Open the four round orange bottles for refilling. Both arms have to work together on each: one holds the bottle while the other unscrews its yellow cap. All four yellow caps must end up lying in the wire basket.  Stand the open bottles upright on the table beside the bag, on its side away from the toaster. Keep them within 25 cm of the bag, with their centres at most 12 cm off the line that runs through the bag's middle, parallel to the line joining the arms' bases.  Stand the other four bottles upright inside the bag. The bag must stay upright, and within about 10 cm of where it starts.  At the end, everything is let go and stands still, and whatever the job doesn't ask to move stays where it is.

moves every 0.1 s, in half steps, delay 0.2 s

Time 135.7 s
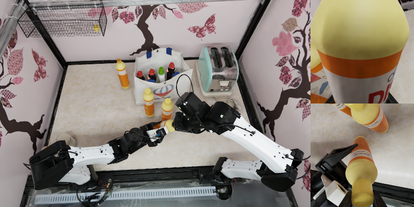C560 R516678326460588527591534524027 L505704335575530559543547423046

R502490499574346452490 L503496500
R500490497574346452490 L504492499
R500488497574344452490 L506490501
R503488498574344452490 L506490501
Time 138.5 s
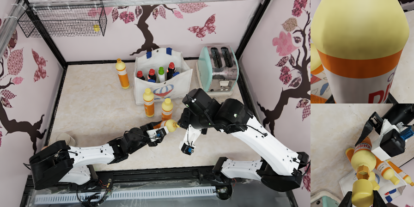C560 R520669324460587528413454517027 L505704335575529559543547423046

hold
hold
R477486510497514520490 L491502504493496488490
R456474521496526541490 L480500510488492477490
R428466534487542565490 L456494521473482458490
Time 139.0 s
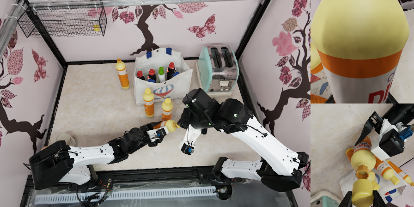C560 R520669324459587528413454518027 L505704335575530559543546422046

R409464541479550581490 L433488531463474445490
R393468551463550591490 L402488546459466439490
R382466556455548597490 L385478560461462435490
R381466558445542599490 L372486576473460448490
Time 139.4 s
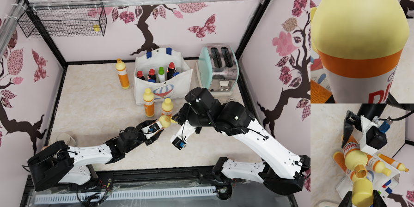C560 R511666329442574533437433539027 L496706340572526564559525423046

R378464554439536601490 L368500584482460463490
R381464555433528601490 L373508588493464478490
R384462552428522600490 L382508586498468484490
R393460548425516597490 L394506592503472490490
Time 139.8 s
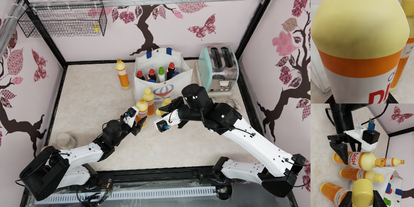C560 R496666338422554532480431569027 L473704357557521580581503441046

R403456544425510594490 L404506598506474495490
R418452534433504583490 L410492610512476496490
R433452528440498573490 L415476619518476497490
R443450521448494564490 L414466622522474496490
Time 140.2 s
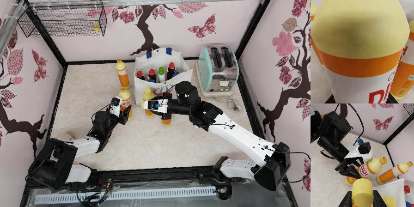C560 R482667346409532525511460591027 L454710373540524589591499459046

R449454519452492559490 L413468623522474499490
R457464513457490550490 L414476618520474500490
R466472511464490542490 L414486615516472501490
R479478506477492530490 L421492605513472500490
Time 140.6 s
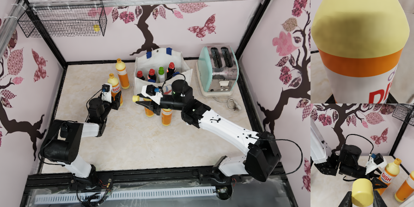C560 R474663350403513519518488598027 L439708395525518595597500475046

R490482500487496520490 L428496597513474500490
R496488498494496512490 L437498585510476500490
R498496497496498508490 L443502578509476498490
R498500497498498507490 L456510561507480500490
